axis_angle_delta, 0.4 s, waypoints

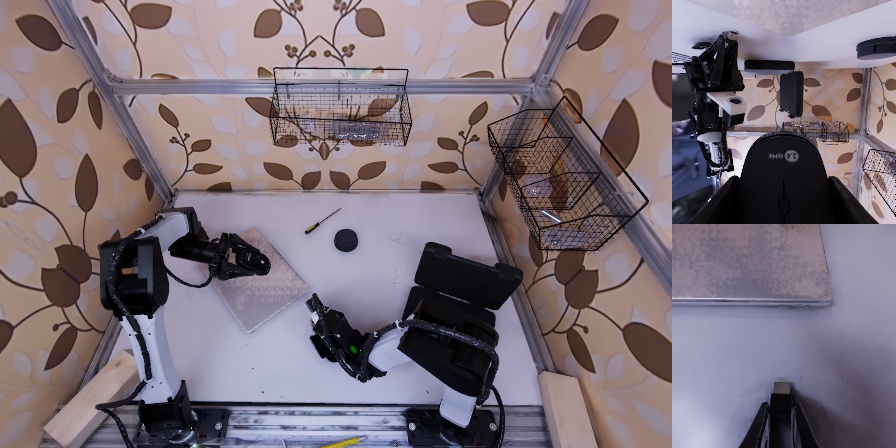R 238 7 17, 61 50 -62, 64 -77 0, 13. L 350 176 155, -8 -96 -26, 100 -9 2, 58. Camera -127 -54 893, 63 1 -77, 0 -100 -1

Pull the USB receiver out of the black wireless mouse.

right position: -0.2 0.1 -0.2; rotation: -0.33 0.71 0.62 0.9; gripper: 2.6
left rotation: 0.08 0.96 0.26 0.1; gripper: 1.6
